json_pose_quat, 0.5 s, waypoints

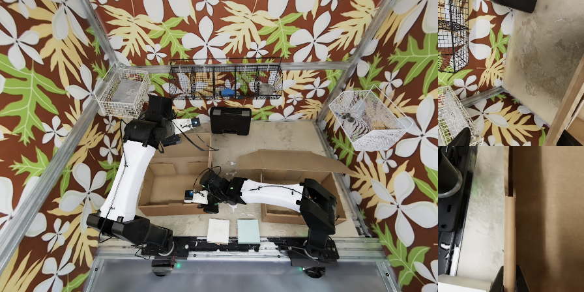R 144 160 114, -5 64 -77, 100 7 -1, 9. L 370 255 364, 72 5 -70, -68 -19 -71, 79. Camera -103 47 878, 59 4 -80, 2 -100 -4
{"right": {"position": [0.144, 0.160, 0.114], "rotation": [0.253, -0.644, -0.685, -0.230], "gripper": 0.009}, "left": {"position": [0.370, 0.255, 0.364], "rotation": [0.264, -0.717, 0.578, -0.287], "gripper": 0.079}}

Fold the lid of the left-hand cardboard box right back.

{"right": {"rotation": [0.253, -0.644, -0.684, -0.230], "gripper": 0.006}, "left": {"position": [0.378, 0.257, 0.363], "rotation": [0.267, -0.721, 0.570, -0.291], "gripper": 0.080}}
